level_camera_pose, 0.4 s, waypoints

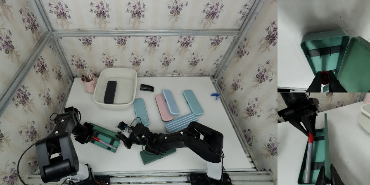R -108 794 363, -86 38 33, 38 4 93, 8. L -248 827 362, 37 92 10, 42 -26 87, 10. Camera 878, 0 77 64, 100 -1 0
R473699341414538533538504593008 L438707340537592510542474587010

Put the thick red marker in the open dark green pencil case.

R473699341414538533538505592000 L437712343535593512545472585000
